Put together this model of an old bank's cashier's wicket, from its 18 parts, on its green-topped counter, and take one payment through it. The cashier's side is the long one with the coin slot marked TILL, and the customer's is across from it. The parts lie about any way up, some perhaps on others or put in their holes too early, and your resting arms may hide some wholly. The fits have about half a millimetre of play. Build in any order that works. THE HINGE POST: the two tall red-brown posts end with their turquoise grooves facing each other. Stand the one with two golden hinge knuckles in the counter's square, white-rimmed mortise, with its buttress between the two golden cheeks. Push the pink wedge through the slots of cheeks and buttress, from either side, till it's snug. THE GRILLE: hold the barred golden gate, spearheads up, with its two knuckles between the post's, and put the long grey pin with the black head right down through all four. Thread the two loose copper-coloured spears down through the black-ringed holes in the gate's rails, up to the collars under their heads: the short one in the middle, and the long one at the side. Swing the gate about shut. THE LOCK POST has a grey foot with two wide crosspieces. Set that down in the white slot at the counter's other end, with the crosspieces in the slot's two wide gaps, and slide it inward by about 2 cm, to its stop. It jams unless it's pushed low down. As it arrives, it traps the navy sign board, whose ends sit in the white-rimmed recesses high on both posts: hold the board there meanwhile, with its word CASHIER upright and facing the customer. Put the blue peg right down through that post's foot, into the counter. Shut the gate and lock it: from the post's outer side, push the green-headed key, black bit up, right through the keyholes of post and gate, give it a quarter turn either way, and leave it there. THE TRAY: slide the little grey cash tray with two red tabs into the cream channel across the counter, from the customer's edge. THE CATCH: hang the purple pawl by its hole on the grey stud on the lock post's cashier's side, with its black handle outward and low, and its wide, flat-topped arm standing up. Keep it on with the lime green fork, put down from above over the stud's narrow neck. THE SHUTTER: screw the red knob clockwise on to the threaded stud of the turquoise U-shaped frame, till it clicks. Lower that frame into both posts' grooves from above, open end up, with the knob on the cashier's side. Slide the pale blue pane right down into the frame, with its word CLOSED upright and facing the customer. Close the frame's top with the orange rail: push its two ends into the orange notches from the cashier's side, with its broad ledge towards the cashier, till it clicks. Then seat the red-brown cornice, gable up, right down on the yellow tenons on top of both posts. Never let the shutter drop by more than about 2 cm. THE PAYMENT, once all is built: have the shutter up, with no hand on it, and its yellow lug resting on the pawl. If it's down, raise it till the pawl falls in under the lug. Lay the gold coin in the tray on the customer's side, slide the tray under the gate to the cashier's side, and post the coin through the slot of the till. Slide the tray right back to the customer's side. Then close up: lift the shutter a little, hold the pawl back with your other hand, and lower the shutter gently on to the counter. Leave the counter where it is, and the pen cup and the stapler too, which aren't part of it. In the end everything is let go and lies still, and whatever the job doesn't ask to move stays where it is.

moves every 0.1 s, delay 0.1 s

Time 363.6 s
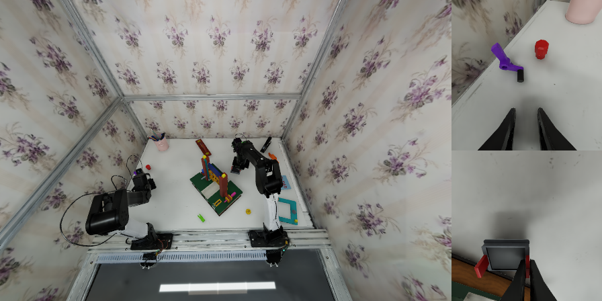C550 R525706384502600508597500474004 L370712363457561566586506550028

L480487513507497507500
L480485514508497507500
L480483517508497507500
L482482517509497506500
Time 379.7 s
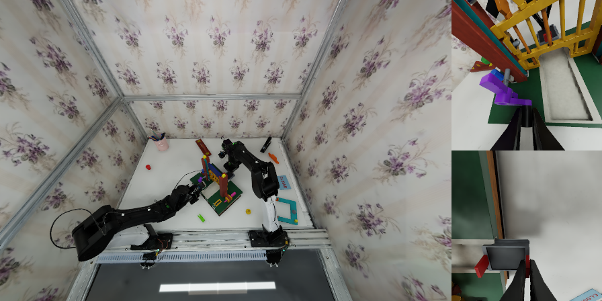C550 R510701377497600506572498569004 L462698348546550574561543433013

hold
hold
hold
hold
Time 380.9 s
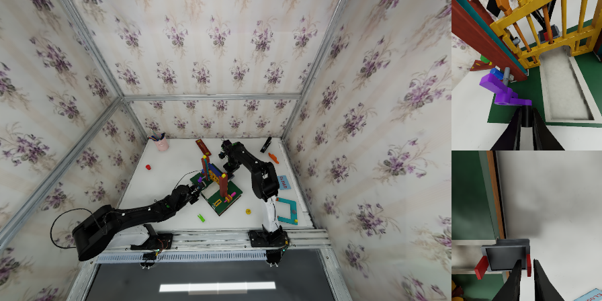C550 R510702376497600506574499567012 L462698348545550574562542434013

R499499500499500502500 L501498502
R499499499498500504500 L502498502502502501490
R495500495498499504500 L503499501
R490500492498499504500 L504499502
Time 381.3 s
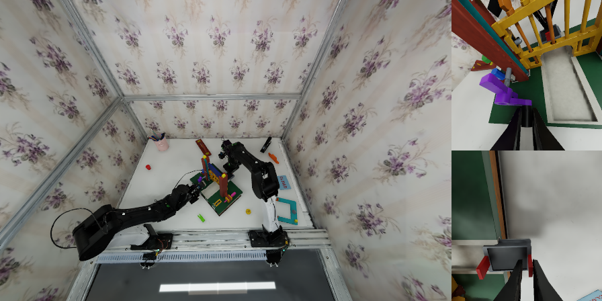C550 R509702376495600505574500568012 L462698349545550574561543434013

R488500489498500503500 L505497502
R486500487 L505496503
R485500487 L506495503
R487499489 L506495503
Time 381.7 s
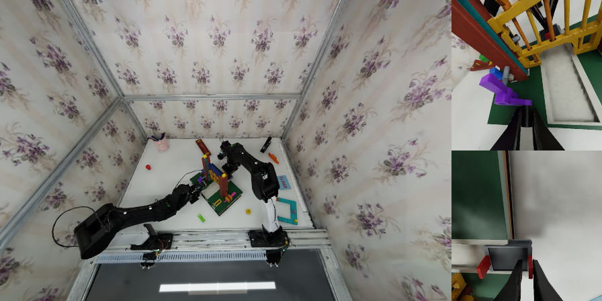C550 R507702373493600504574503568012 L462699349545551574561543433013

R490499492 L506495504
R494499495 L506495504
R495499495 L507495504
R494500494 L507495504
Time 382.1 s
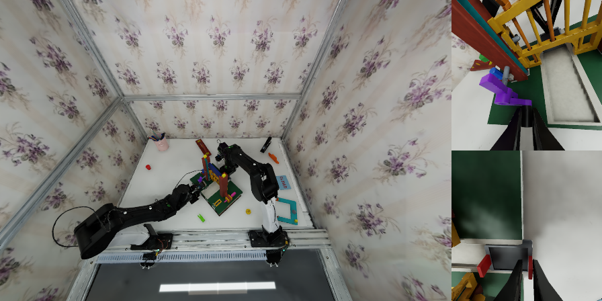C550 R504702370493600503574503567012 L462699349544551574561543434013

R493500493 L508495505
R493499494 L509494505
R495499496 L509493504502502498490
R498499498 L509492504502502498490
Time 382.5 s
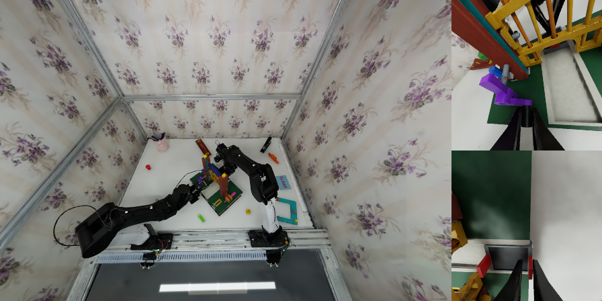C550 R502702368493600503574503567012 L462700350543552574561544434013

L509491503502503498490
L509491503502503498490
L509491503502503498490
L509491503502503498490
L509491503502503498490
L509491503502503498490
L509491503502503498490
L509491503502503498490
L509491503502503498490
L509491503502503498490
L509491503502503498490
R501498504 L501495499502502499490
R502495508 L494499496501502500490
R497489512 L492497493
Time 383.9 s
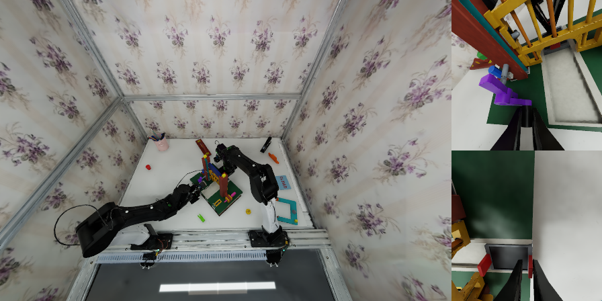C550 R502702368493600503574504567012 L461700350543552574561544434013

R492484515 L491496491501503500490
R494491512 L494499490500503501490
R497501508496500498500 L494503489499503502490
R499507504494500496500 L495507488497503503490
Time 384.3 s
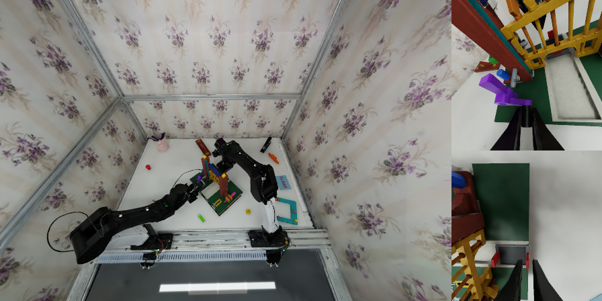C550 R499694373489599508574503567012 L460696349545548575561544434013

R497506506495500497500 L495506487498502503490
R498505505496500497500 L496506488498502503490
R500507502496500497500 L498507490498502503490
R501510501496500497500 L499508493498502503490
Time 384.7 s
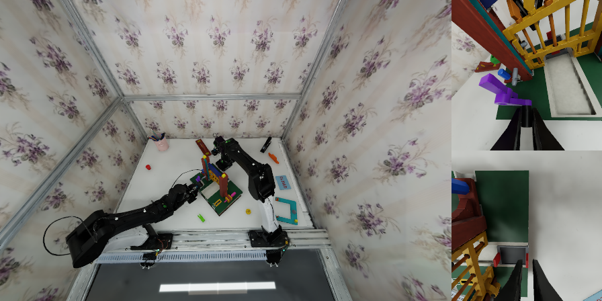C550 R498692374489599507574503567012 L460695348545549575561544434013

R501512501496500497500 L501508495498502503490
R500512502496500497500 L503506497499502502490
R500512502497500498500 L505506498499501502490
R500512502497500498500 L506504500
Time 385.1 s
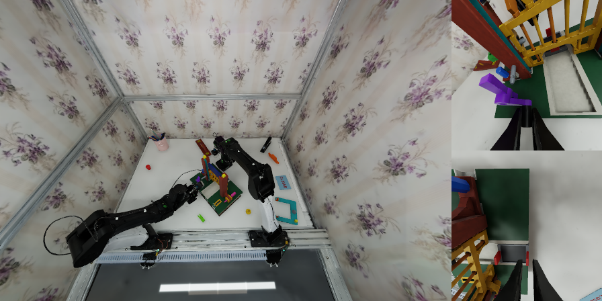C550 R498692374490599506574503567012 L459696348545551574560544433013

R500511501498500498500 L507500500
R500507501 L506496501
R500502501 L505494500
L504494500
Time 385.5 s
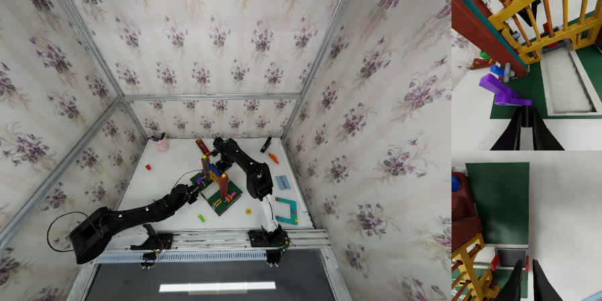C550 R498695374492600503574504567012 L460698348544553573559544432013

R500498501 L504495500
L504495499
L504495499
L502496500
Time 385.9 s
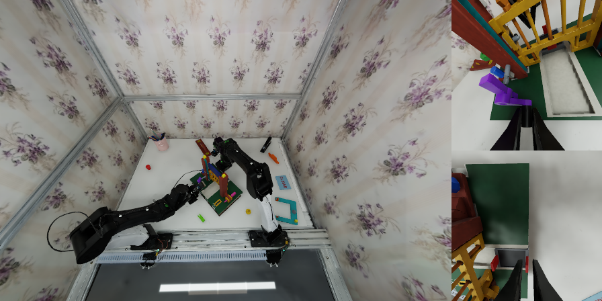C550 R498695374492600504574504567012 L461698348545552572559544432013

L500497501
L500498501
hold
hold
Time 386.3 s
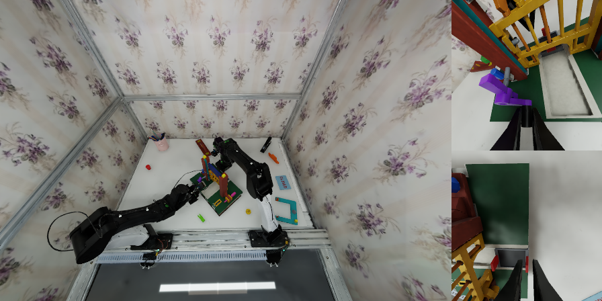C550 R498695374492600504574504567012 L461697348545551573559544432013

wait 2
L501499500
L501499501
L502500502
L502501502
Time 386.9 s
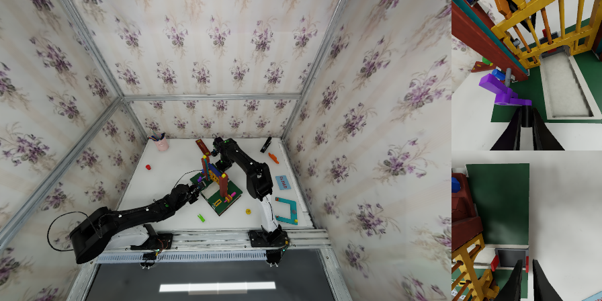C550 R498695374492600504574504567012 L462697348545551573559544433013

L501502501
L500503500
L500504500
L500504500
L500505500
L500504500
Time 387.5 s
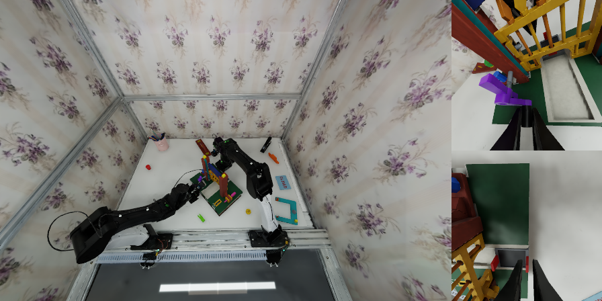C550 R498695374492600504574504567012 L462696349546550573559544433013

L500503500
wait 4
L501501501
hold
L501500501
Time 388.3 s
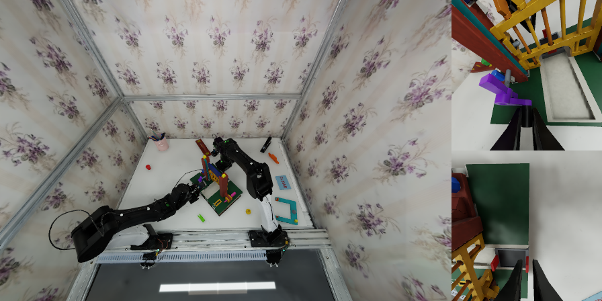C550 R498695374492600504574504567012 L462697349545551573559544432013

L501499501
L502499502
L502500502
L502500502
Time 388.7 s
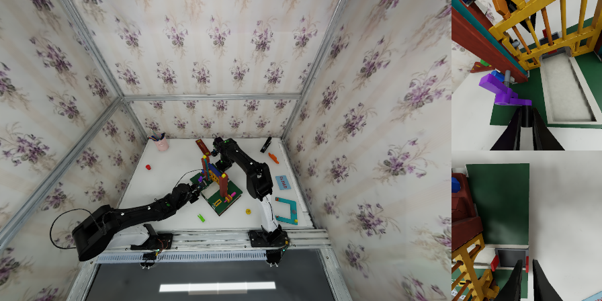C550 R498695374492600504574504567012 L462697349545551573559544432013

hold
hold
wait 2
L501500501
L502500502
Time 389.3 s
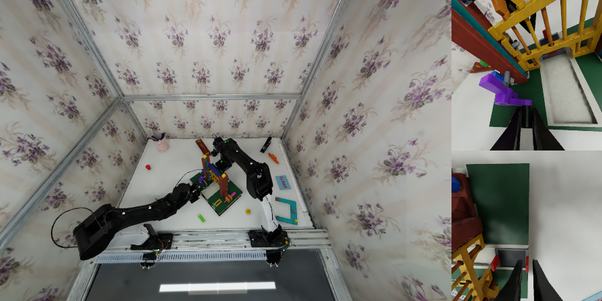C550 R498695374492600504574504567012 L463697350545551573559544432013

L503500502
L503500503
L503499503
L503499503
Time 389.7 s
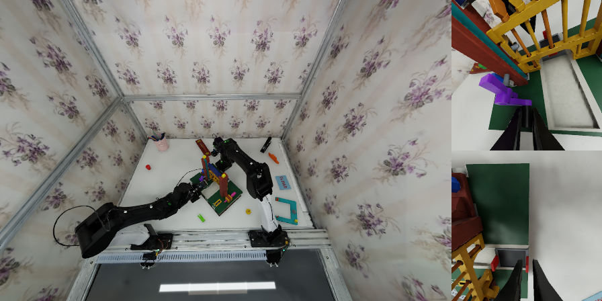C550 R498695374492600504574504567012 L464697350545551573559544432013

L503500503
L504499504
L504499504
L505500504
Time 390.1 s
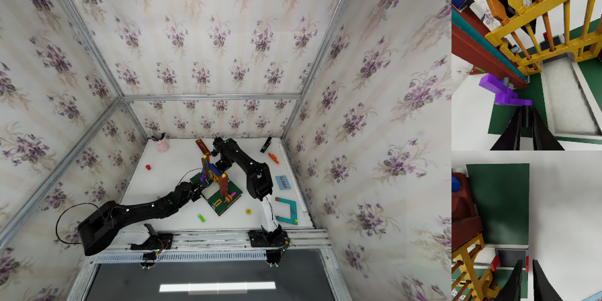C550 R498695374492600504574504567012 L465697351545551573559544432013

L505500505
L505500505
L505500504
L504500504
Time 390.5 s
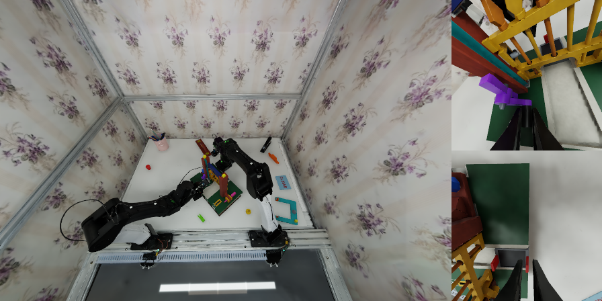C550 R498695374492600504574504567012 L467697353545551573559544432013

L504500504
L505500504
L503500503
L502500502
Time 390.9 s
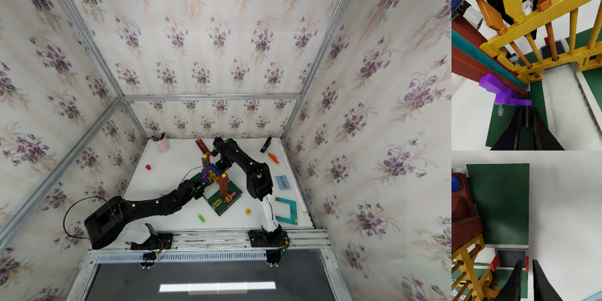C550 R498695374492600504574504567012 L468697354545551573559544432013

L502500502
L502500502
L502500502
L502500502
L502500502
L502500502
L502500502
L502500502
L502500502
L502500502
L502500502
R513492503503499501534 L501500502
R525484506506498501534
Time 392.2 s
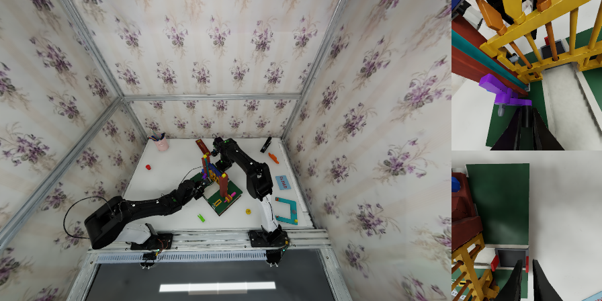C550 R498695374492600504574504567020 L468697354545551573559545433013

R534479508508497501518 L501501502
R541476510510495501500 L501500502
R544480508510493500500 L502500502
R544484504509491499500 L502500503
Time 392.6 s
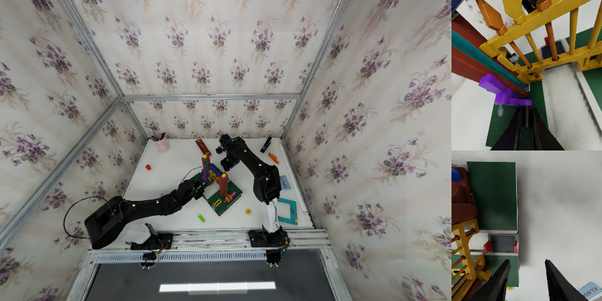C550 R509686375489599512572499569045 L468697354545551573559545433013

R529492504506492498500 L502500503
R530496501505489497500 L502500503500500499514
R534501497505487495500 L502500502500501499509
R541502492504485493500 L502500502500501499507
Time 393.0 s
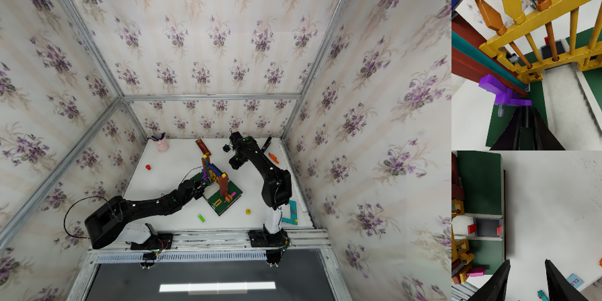C550 R518683374490598517566494575045 L469697355545551573559545433023

R545502491504484492500
R544506491503483490500
R540512489501483489500
R540518488498483488500 L499494495
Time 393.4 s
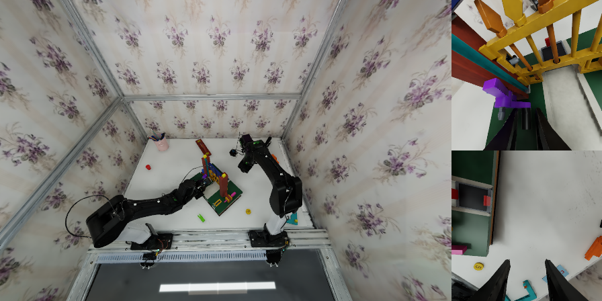C550 R531682370494598520557487581045 L469697355545551573559544433022

R540520488496484488500 L498489489500499499500
R542521486495485488500 L497483485
R531516491496489491500 L496487487
R531516489496490491500 L494493485497499502519
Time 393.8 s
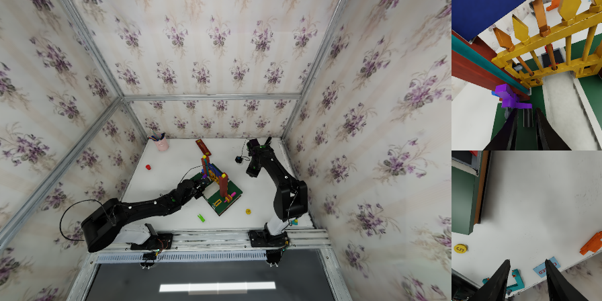C550 R542686366502599516544485588045 L469692353548548574560544433022

R533517487495491490500 L492498484496499505519
R540521481493491489500 L492495481496499506511
R532516486494493491500 L493494485497499505500
R531515485494493491500 L493500484496501509500
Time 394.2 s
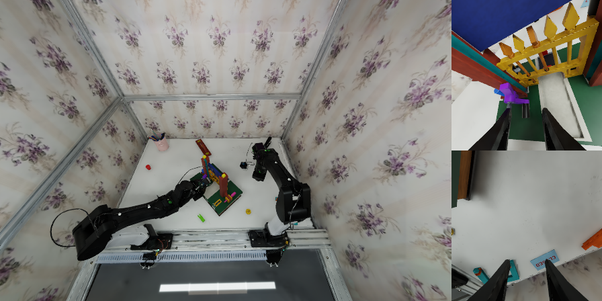C550 R552691361509599512537485592045 L469688349549549573558544432041

R533515483493493491500 L492507482495503514500
R539518477491493490500 L492510477494506517500
R531515481492494492500 L492508481496505515500
R530514479492494492500 L490508481496505516500
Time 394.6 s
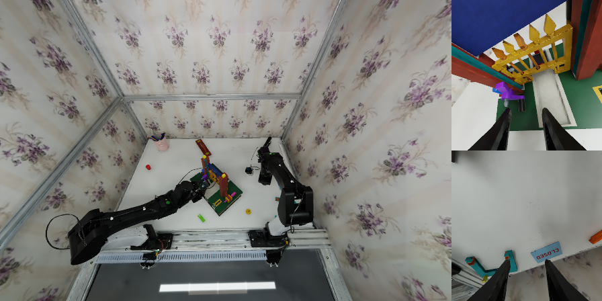C550 R561694356516598508532487594045 L469687345548554569552546428041

R531514476492494492500 L490510479495506517500
R536516470490495491500 L490509476495507518500
R529512477491496492500 L490508481496506515500
R527511476491496493500 L488509481496506515500
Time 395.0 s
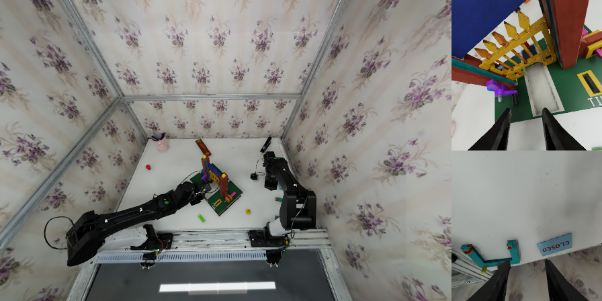C550 R572698349524597502528491596045 L469688339546563563540548422041

R528512472490496493500 L487510480496506516500
R532514463488496492500 L489509477496508518500
R526511471490497494500 L490506481497507514500
R520517481493496496500 L488507479496508517500
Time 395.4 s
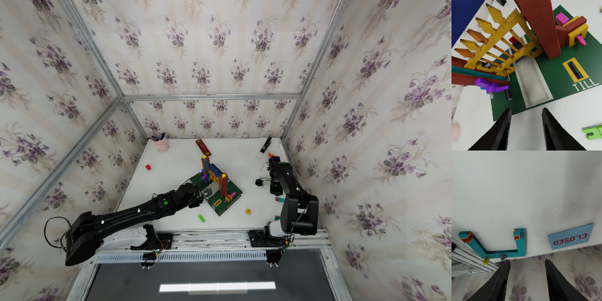C550 R578700342529596497526495596045 L468689335544569558530549418041

R516525489494496497500 L486510475495510520500
R512523491495497498500 L487510470494513523500
R509515494496498499500 L485512469494514525500
R505508497496498499500 L482516469493515528500
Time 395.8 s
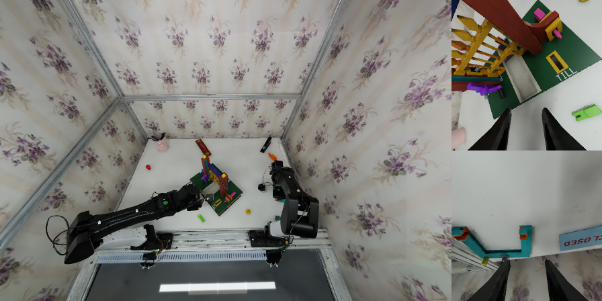C550 R582704339532595496524496597045 L468689328540577550512549414041

R504508495495499500500 L481518470493516529500
R503508493495499500500 L480517471493516529500
R503508493495499500500 L481516471493516528500
R503507493495500500500 L481515472493516528500
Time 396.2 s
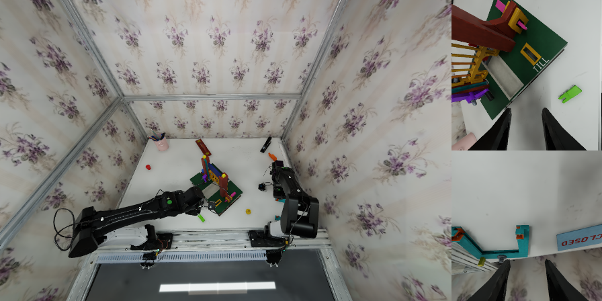C550 R583705339532595497523496597045 L468691321529587539487544411041

R502506494496500500500 L482514473493517528500
R501503496 L482513474493517528500
R500501497 L483512474493517528500
L484512475493518528500
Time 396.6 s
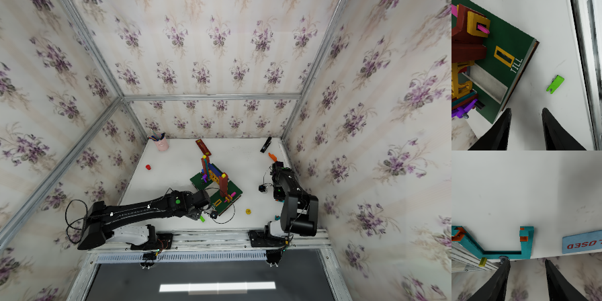C550 R583706338533594494523499597045 L468693316518593532467536413041

L484512475493518528500
L485513476493518528500
L486513477494518528500
L488514478494517528500
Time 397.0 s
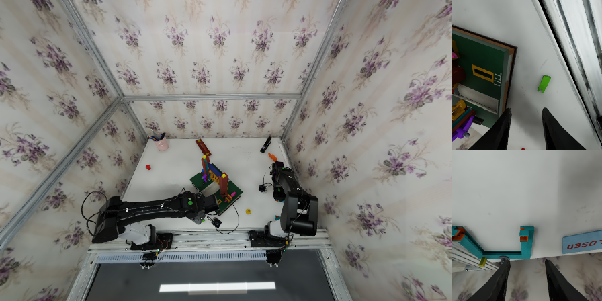C550 R583706338533594494523499597045 L472697310503597524444522420041

L488514480494516526500
L486511484495513523500
L480510489496509518500
L477508493497505514500
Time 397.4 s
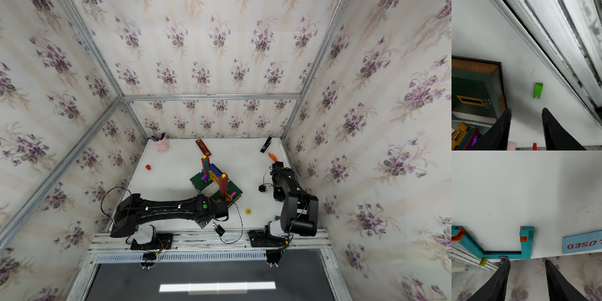C550 R583706338533594494523499597045 L475701307492597521433510426041

L476509495498503512500
L476511495498502512500
L476514496498502512500
L476515496498502512500
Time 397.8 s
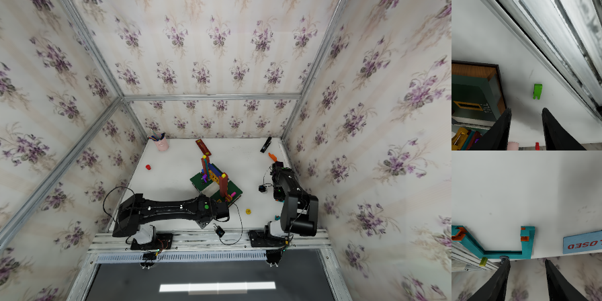C550 R583706338533594493523499597045 L474702307491597521431509428041

L476514496498502511500
L477510496498501511500
L477508496498501510500
L477506496498501510500
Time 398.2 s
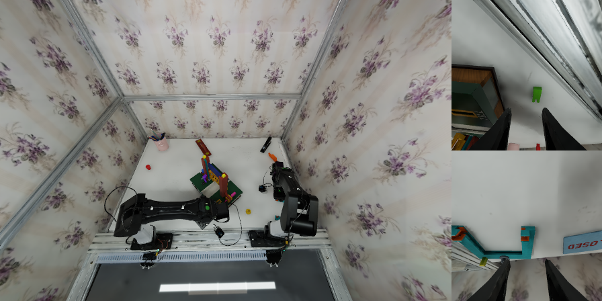C550 R583706338533594493523499597045 L474704307490597520430508429041

L477506496498501510500
L477505495498500511500
L477505495498500511500
L478504496499500510500
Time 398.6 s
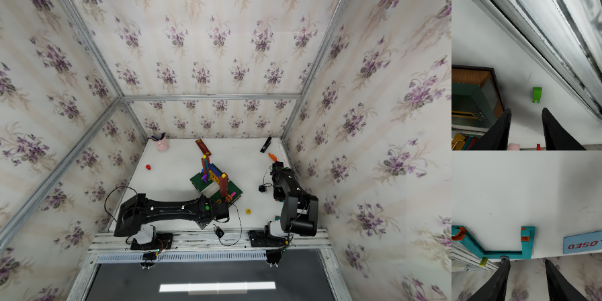C550 R583706338533594493523499597045 L474705307489597520430507429041

L481503496499500508500
L487501498499500506500
L494499499500500503500
L498499500
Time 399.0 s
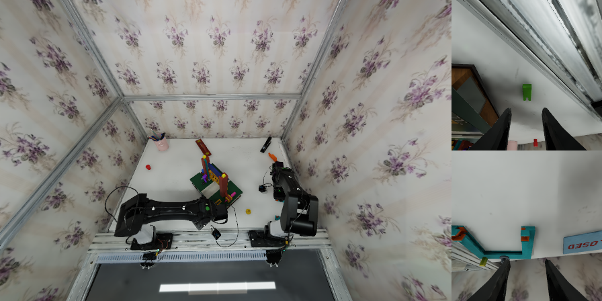C550 R583706338533594493523499597045 L468706306482597518429500429041

hold
hold
L502500500
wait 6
R503509500 L500510503
R505516499499500500500 L498517505
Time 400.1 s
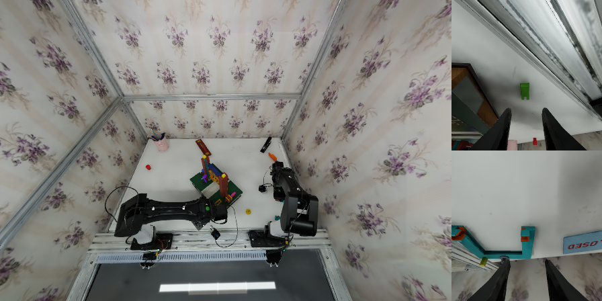C550 R583706338533594493523499597045 L468706305481597518429500429041

R506517500 L497518504
R506517504 L498518506
R506516507 L501516507
R505516506 L501516507
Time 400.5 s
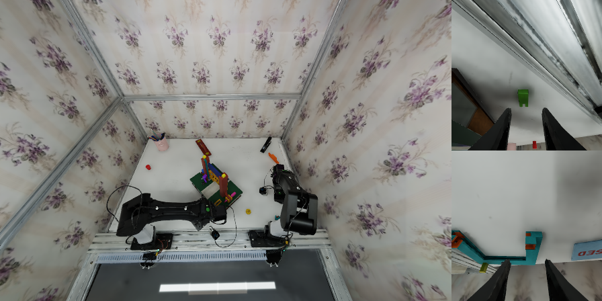C550 R585711336532594491524501597045 L467711306481596518430499429041

R504513506 L500513505
R504511506 L500510505
R505510507 L500509504
R505510506 L499510504
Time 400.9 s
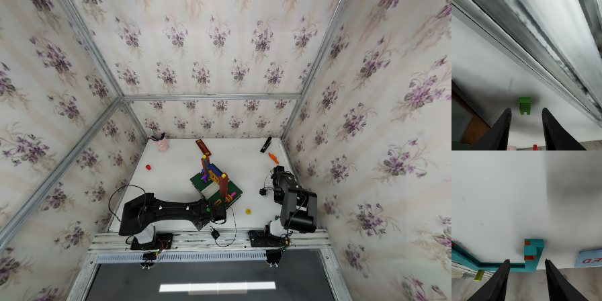C550 R586714336532594491524501597045 L467714307481597518430500429041

R504511505 L498511504
R504511504 L498511504
R503508504 L499507504
R502506504 L499505503
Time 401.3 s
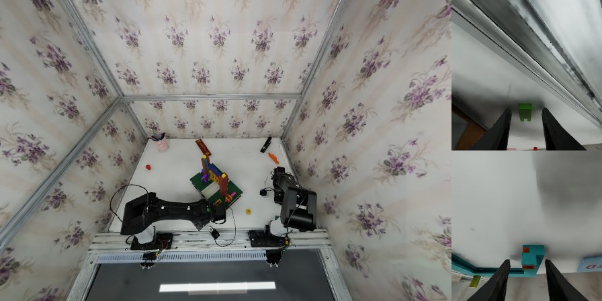C550 R587717336532594491524501597045 L467717307481597518430500429041

R502503505 L499502503
R501503504 L498502502
R501503504 L498502502
R501503503 L498502502
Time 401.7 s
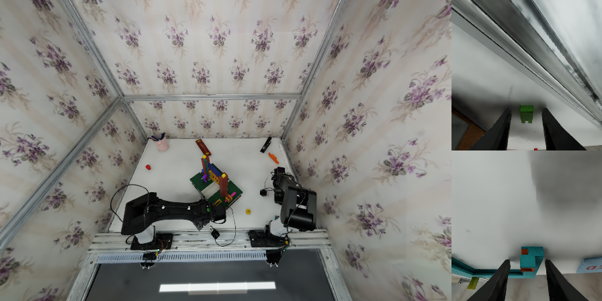C550 R587717336532594492524500597045 L467717308482597518430500429041

R501502503 L498502502
R501501502 L498502502
L498502502
L498502502
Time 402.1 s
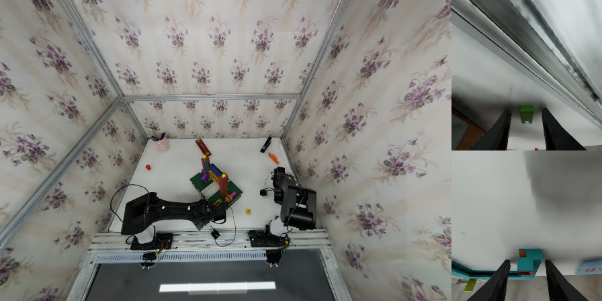C550 R587718337532594492523500597045 L467717308482597518429500429041

L498502502
L498502502
L498502502
R500500500500501500460 L498502501500500501460
R500500500500501500460 L498502501500500501460
